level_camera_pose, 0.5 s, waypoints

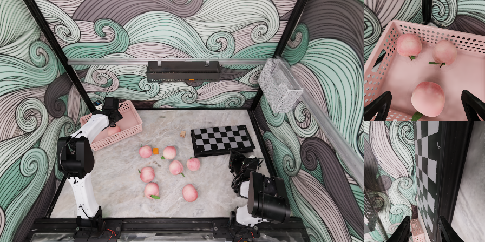R 268 819 463, -9 33 94, 3 95 -32, 37. L -436 759 647, -50 71 50, 70 -1 71, 93. Camera 902, 0 76 65, 100 0 0
R567705366491533594503595468037 L391690412450571550570499571093

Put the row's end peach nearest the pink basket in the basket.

R567705366491533594503595468036 L438692380458586529558501582094
